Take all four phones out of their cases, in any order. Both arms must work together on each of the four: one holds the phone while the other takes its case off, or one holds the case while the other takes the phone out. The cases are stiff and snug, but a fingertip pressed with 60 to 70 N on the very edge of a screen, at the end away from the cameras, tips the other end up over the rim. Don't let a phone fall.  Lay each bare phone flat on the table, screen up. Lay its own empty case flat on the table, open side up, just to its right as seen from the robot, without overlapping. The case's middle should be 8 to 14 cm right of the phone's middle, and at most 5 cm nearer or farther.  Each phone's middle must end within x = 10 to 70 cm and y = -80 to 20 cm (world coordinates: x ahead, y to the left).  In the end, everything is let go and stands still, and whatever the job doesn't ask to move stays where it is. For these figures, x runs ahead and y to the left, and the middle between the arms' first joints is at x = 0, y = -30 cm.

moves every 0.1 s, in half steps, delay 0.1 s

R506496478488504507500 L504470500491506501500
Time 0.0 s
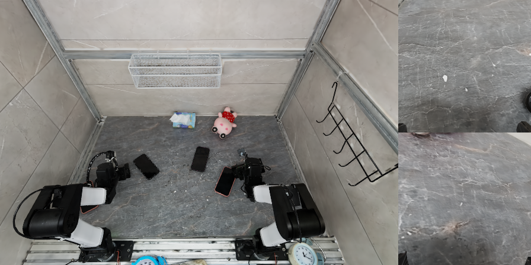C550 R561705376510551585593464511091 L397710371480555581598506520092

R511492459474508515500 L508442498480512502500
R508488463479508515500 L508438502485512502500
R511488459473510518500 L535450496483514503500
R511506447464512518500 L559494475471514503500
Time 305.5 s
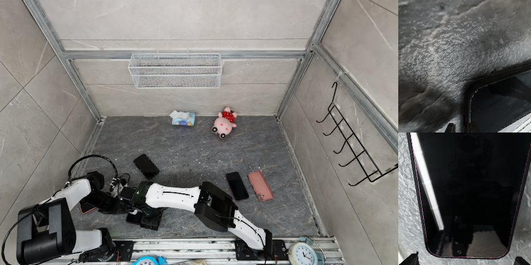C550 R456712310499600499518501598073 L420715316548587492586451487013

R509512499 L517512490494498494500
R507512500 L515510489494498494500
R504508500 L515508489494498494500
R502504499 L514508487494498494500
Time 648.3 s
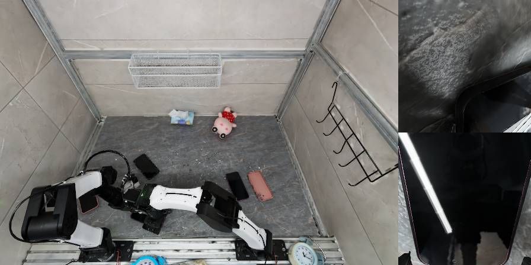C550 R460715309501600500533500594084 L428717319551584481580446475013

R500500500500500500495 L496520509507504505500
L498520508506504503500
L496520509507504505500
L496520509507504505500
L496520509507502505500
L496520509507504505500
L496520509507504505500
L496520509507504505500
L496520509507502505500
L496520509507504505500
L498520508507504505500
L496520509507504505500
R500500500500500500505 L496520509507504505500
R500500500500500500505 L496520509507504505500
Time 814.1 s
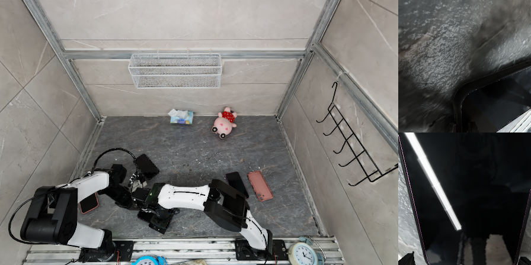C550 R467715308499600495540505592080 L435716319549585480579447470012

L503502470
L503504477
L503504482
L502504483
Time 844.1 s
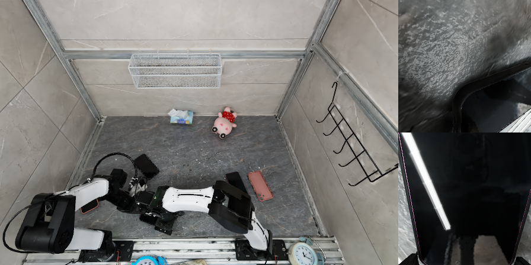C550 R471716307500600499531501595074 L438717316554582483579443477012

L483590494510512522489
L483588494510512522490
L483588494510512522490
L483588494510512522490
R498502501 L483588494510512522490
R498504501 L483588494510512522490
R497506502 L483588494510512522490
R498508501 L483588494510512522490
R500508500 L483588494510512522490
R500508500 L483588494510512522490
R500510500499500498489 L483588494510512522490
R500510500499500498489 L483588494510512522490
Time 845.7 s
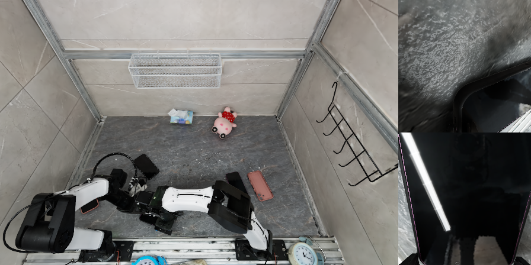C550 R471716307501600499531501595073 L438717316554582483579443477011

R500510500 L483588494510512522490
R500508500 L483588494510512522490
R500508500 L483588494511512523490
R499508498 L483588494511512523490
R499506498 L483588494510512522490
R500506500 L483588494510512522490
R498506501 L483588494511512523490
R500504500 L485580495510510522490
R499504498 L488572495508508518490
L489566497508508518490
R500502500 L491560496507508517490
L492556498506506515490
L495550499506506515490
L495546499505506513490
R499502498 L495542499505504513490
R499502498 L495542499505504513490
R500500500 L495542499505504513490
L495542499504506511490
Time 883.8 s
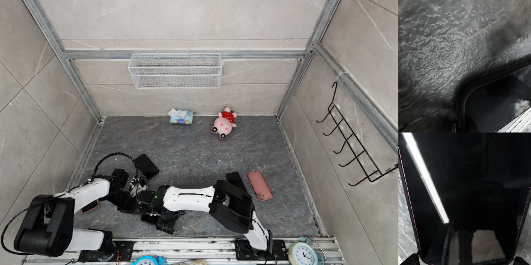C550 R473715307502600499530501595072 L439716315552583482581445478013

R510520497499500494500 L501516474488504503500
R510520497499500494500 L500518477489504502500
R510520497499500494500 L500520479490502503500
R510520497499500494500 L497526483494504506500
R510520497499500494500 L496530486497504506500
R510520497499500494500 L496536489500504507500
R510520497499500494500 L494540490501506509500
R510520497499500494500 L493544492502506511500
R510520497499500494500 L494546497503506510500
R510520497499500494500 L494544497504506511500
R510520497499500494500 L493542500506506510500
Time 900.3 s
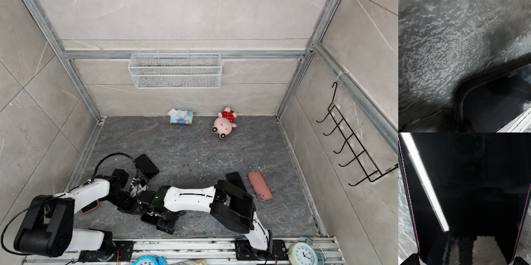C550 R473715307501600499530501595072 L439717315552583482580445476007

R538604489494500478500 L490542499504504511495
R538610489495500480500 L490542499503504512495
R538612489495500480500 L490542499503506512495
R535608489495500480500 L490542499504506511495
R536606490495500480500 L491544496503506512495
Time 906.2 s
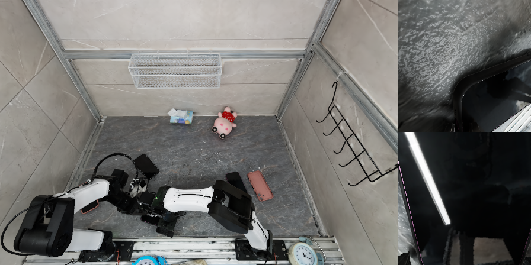C550 R473717307503600498530501595087 L439716314553583481579444477015

R483494507 L484460512
R488492507 L478452518
R491492505 L472454516
R491490505 L473462509
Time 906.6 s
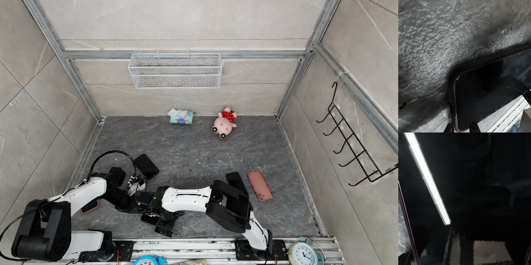C550 R472718307503600498530501595087 L437711315553583482579444476015

R491490505 L474470506
R491490505 L477476504
R493490504 L479478508
R497494502 L479482508
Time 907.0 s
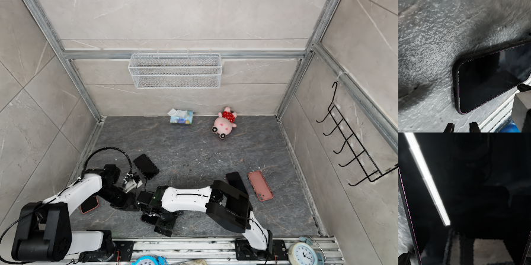C550 R471717307502600498530501596087 L434707316553583481579444476015

L480482509
L480482509
L484484509
L488488507
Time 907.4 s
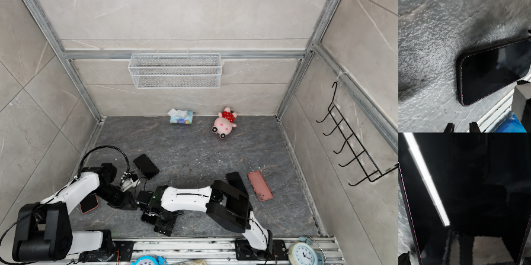C550 R471717307502600499530501596087 L432705317553583482579444475015

L490492506
L492496507
L493496509
L493496509
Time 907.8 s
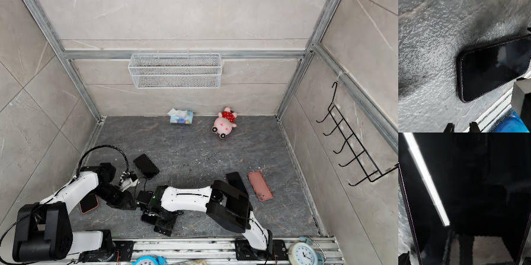C550 R471717308502600499530501596087 L431705316553583481579444475015

L493496509
L495496507
L496498505
hold
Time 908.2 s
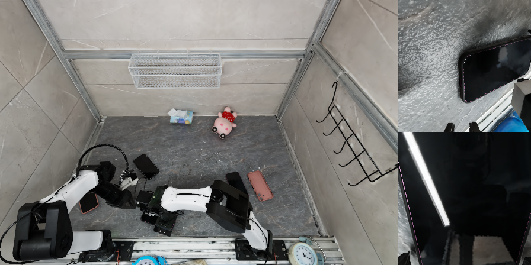C550 R471717308502600499530501596087 L431704317552583481579445475015

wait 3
R498502501
R497504502502500503500
R493506504502500503491
R494508506501500502491
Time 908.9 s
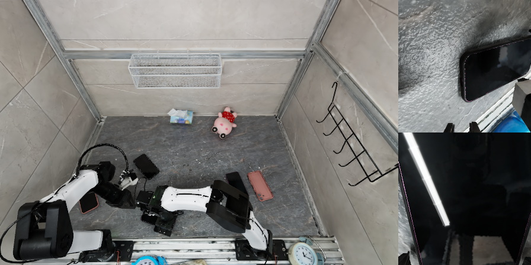C550 R471716308502600499530501596084 L430704317552583481580445475015

R498508504501500502476
R497508502501500502481
R497506502501500502487
R498506501499500503487
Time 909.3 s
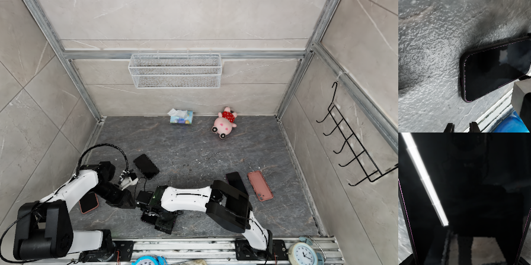C550 R471717308502600499530500596073 L430704317552583481580445475015

R497506499499500503487
R497506499
R497506499
R497506499
R498506501
R498506501
R498504501
R498504501
R498504501
R498504501501500502514
R498504501501500502509
R498504501501500502506
hold
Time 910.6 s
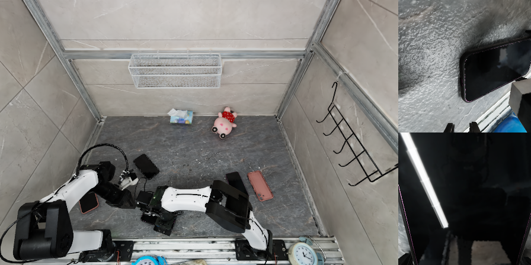C550 R470718308500600500530500596082 L430704317552583481580445475015

R506500499
R508498498
R508498498
R506502499
R504504500
R503502498
R503502498
R503502498
R503502498
R503502498
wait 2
R502502499499500498478
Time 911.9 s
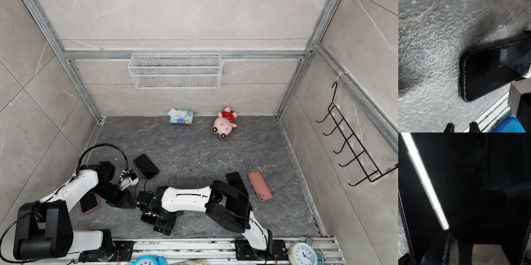C550 R470718308500600500530500596082 L430704317552583481580445475015

R502502499499500498478
R502502499499500498487
R502502499499500498487
R502502499499500498487
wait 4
R501494502
R503486501
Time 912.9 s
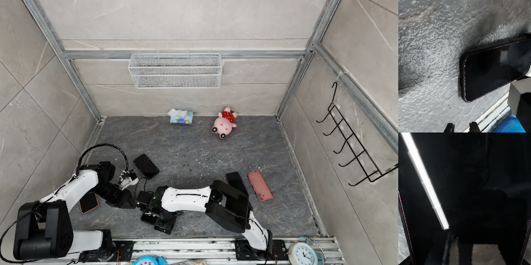C550 R470718308500600500530500596074 L430704317552583481580445475015

R500472500
R500458500
R500460500
R492466502
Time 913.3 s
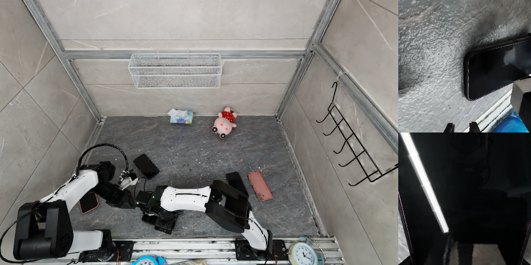C550 R472716308504600499530500596074 L430704317552583481580445475015

R484472505503500510490
R481474507504500511490
R481474507504500511490
R481474507504500511490
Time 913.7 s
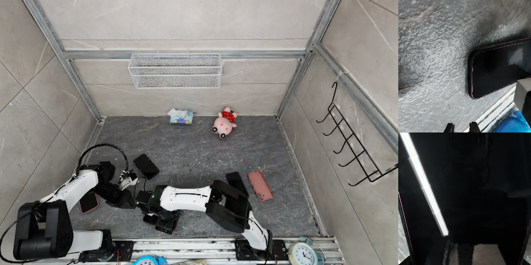C550 R473716307506600498530500596074 L430704317552583481580445475015

R481476507503500512490
R484478505503500510490
R488482503502500508490
R490486503502500508490
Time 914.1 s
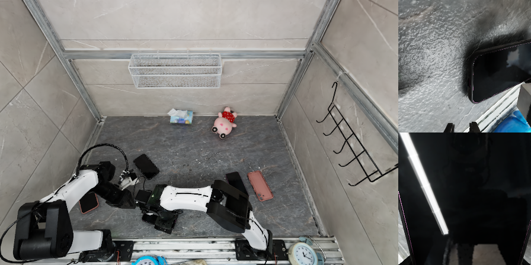C550 R471714308504600499530500596074 L430704317552583481580445475015

R495492503
hold
hold
R502506499
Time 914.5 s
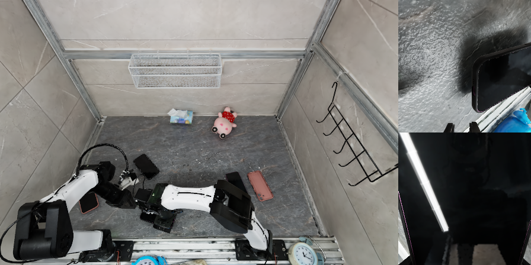C550 R470712308501600500530500596074 L430704317552583481580445475015

R503506498
R503506498
R504506500
R504506500
R504506500
R504504500
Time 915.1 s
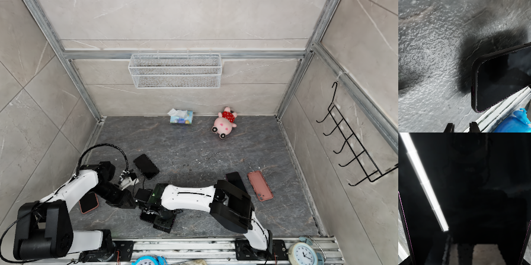C550 R470712308500600500530500596074 L430704317552583481580445475015

R504504500
R502504499
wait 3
R517478509
R533454518
R536450518
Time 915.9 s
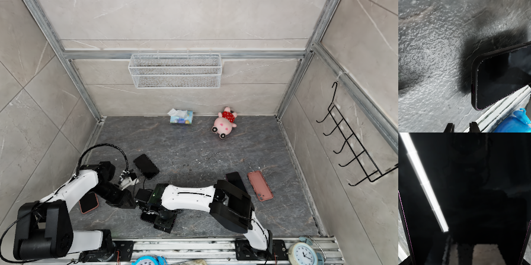C550 R471712308501600500530500595074 L430704317552583481580445475015

R548436523500502500490
R558436524499504498490
R552452518
R559458526498512497490
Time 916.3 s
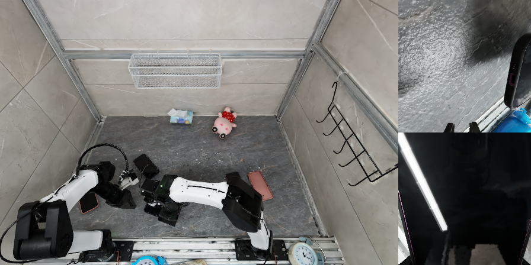C550 R478702314499600500534500594074 L430704317552583481580445475015

R566462529499518494490
R556470525499516494490
R561464529498522497490
R566464529498526497490
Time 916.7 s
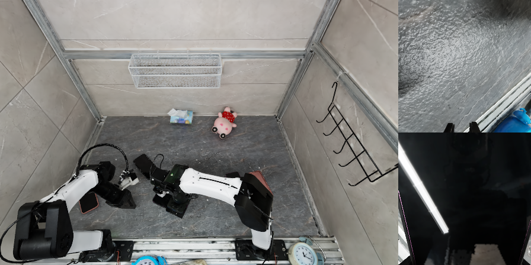C550 R485697319500600500542500591074 L430704317552583481580445475015

R557472522499524498490
R563468524499528498490
R569468522498530497490
R554476513498524497490
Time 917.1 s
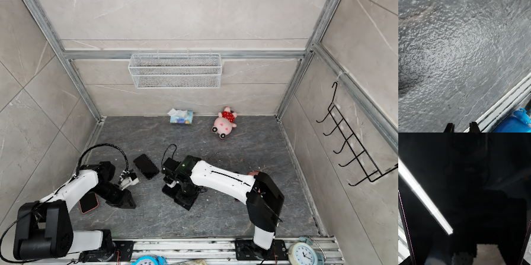C550 R493693324499600500552500585074 L430704317552583481580445475015

R547480512498528504490
R538486510498532508490
R521490508496532514490 L499476519
R500492512496532521490 L499452538
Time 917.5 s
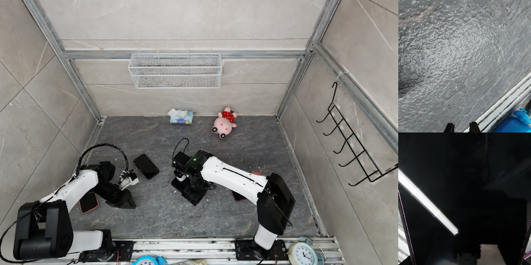C550 R501690327498600500564501577074 L430704318552583481580445475015

R483496510496530525490 L500432551
R480500505496520521490 L501448530
R476498507498522524490 L505452520492498498500
R471494510498526529490 L508452521492498498500
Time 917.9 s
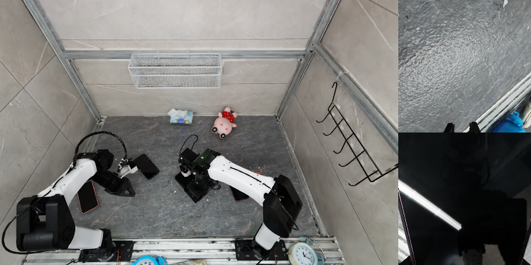C550 R502690328490600499573508568074 L429695328552584485580447472015

R472494512498526529490 L507450528494498497500
R468488516497528534490 L515472545508494493500
R464488518496530537490 L526498552516490488500
R467488515497524534490 L527510547516490488500
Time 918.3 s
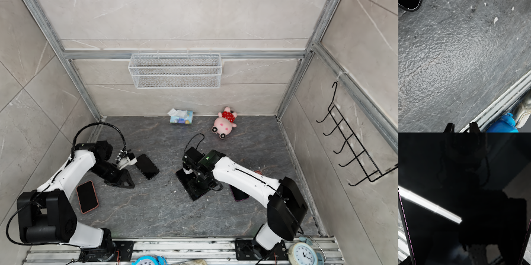C550 R500690330478597499581519556074 L430689335553584490580447472015

R463484517498524536490 L533516564527490487500
R460480519497526539490 L536520574532490484500
R464480518498522536490 L533518564529492483500
R464476521497524539490 L536510574535494480500
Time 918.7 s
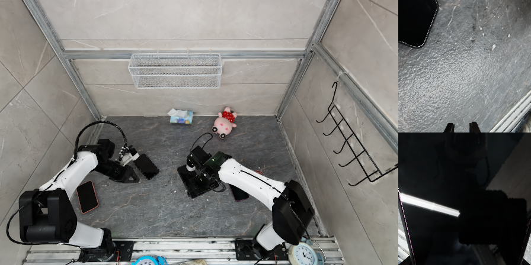C550 R498690331466594501584530545074 L433692344557582503578446468015

R460470523497524543490 L542502584542494477500
R460466526497526546490 L550494589549496473500
R459460529497526550490 L554486589552496470500
R459456529496524553490 L553470587555500468500
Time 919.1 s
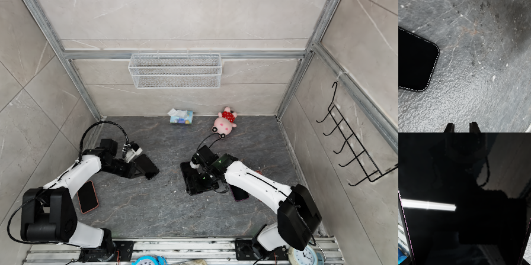C550 R497689333453588503584544531074 L438694354564574519574446460015

R461452528496522553490 L556458583557502467500
R460448526496520553490 L557446573559506466500
R461444525499518554490 L558442563558508464500
R463440524499516554490 L554434549558512464500
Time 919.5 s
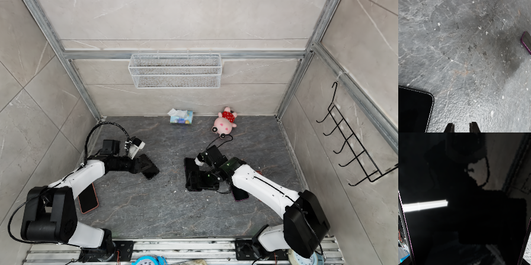C550 R496687335440580506579558519074 L444691363572561532568447449015

R467436524499514554490 L554426540559514466500
R469432523499512554490 L555418526559518466500
R473430521502510555490 L555414514560520467500
R477428516502508555490 L553414499558524468500
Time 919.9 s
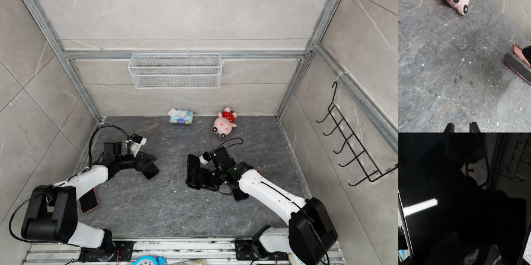C550 R496683336426566511567574505074 L451684368583539540556451433015

R478426513504504554490 L549412488559526470500
R481422511505502553490 L547412473557528471500
R483422510506500550490 L544412460558528473500
R489422504506498550490 L540414446558530476500
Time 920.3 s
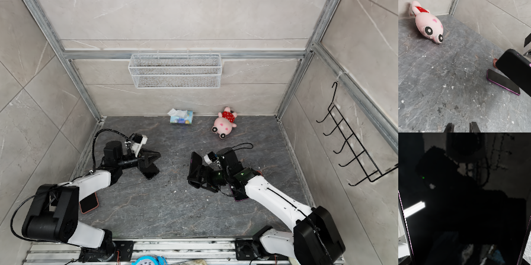C550 R496679337417554513555584498074 L457677367590522538544460420015

R492422502508496549490 L537416437559532477500
R495424496509494548490 L533418425560532479500
R496424493510492545490 L530422417561534481500
R498424489512490544490 L538432411554534485500
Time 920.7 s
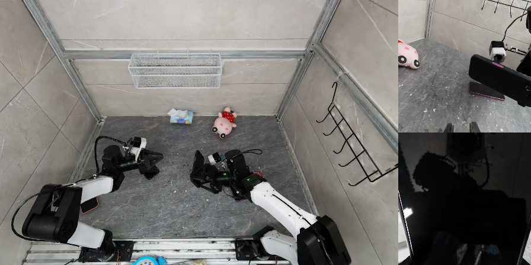C550 R498674336409539515538592491074 L462668358596503526526477406015

R502426487513488541490 L549440409547532486500
R498434489515488533490 L539456428536524490500
R497438488515488530490 L545464434527520491500
R499442487516488528490 L552466439519518493500
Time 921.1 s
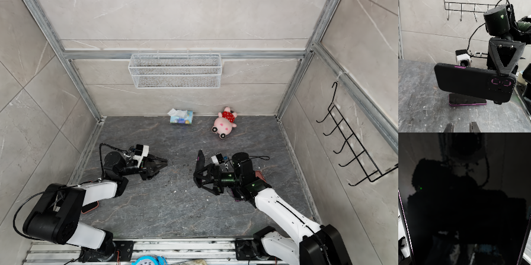C550 R500670334405527514526596489074 L469663348599496511510491401015

R504448486516488528490 L561470439515518494500
R501450490516490523490 L546474452510512494500
R500452488518490519490 L535480465509504495500
R498454489518490519490 L529482474509500495500
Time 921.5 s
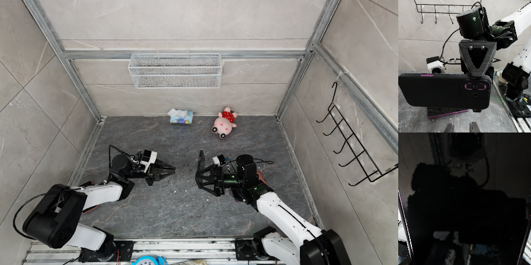C550 R501668333403521512520597487074 L478661339600496498498493400015

R501458490519490517490 L529480474509500495500
R500462493518490515490 L526482473509502495500
R500464493518490515490 L521482481509498495500
R500464493520492514490 L516482484509498495500
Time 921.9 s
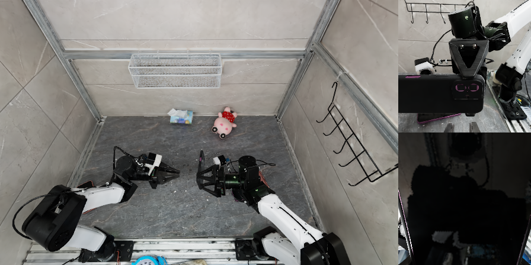C550 R502667331402517511516598487074 L482661335600496494494493400015

R500466493519492512490 L514480485509498495500
R499464494519492512490 L513480486509498495500
R500466496519492512490 L513478486508498493500
R500468496518494510490 L515478486509498492500
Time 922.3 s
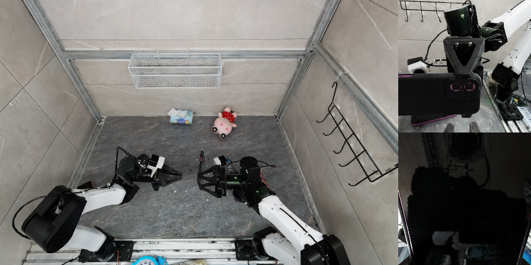C550 R502666330402515510514598487074 L485661333600496492492492401015

R498470497518494510490 L510478489509496492500
R498470497519494509490 L506478494510496494500
R496472498519494509490 L502478499510494494500
R497472499518494508490 L502478499510494494500
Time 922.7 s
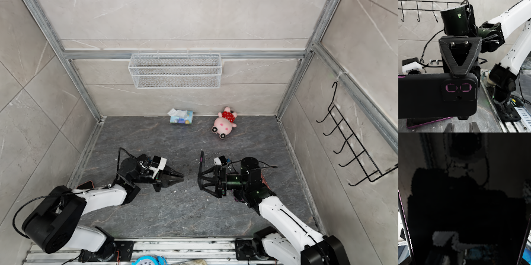C550 R502665330401514509512598487074 L486662332600496491491492401015

R497474499517496506490 L502476499509494492500
R498480501515498505490 L501474497511494491500
R499484503512498505490 L499478498509496492500
R499488503509500504490 L499482498509498495500
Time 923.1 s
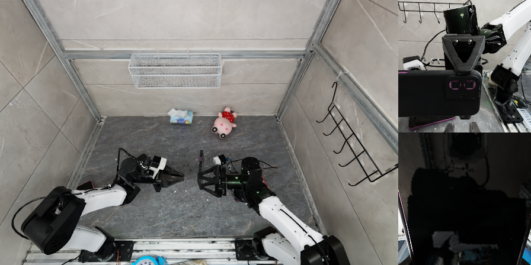C550 R502663330401510508510599493074 L486660332600495493493495400015

R499494503 L499490498
L499496498
hold
R498504501
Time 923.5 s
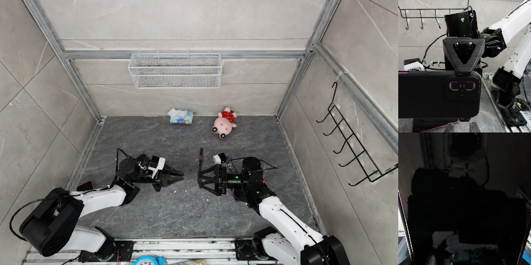C550 R502662330401509508508600496074 L486658332600494493493497400015

R498504501
R498504501
R501504502
R501504502
R501504502
hold
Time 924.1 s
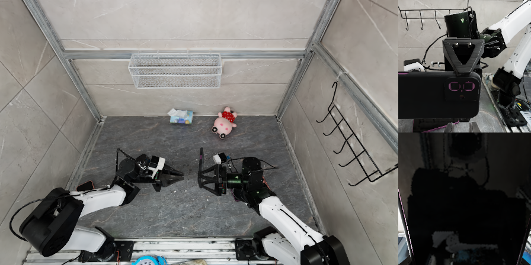C550 R502662330401509508509600496074 L486658332600494493493497400015

hold
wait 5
L507502500499500510500
L514502501499500519500
L522500501501500525500
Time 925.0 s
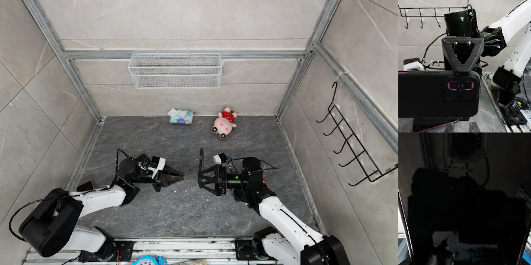C550 R502662330401509509509600495074 L486659331600496493493497400015

L524498505503498529500
L524510509499498533500
L522522510496496537500
L521524508496496537500
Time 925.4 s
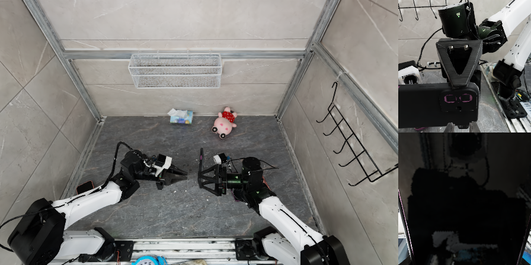C550 R502662330401509509509599495074 L490656331599507492492500400015

L518522503496496537500
L515518503498496536500
L514514504500498535500
L509514504498498529500
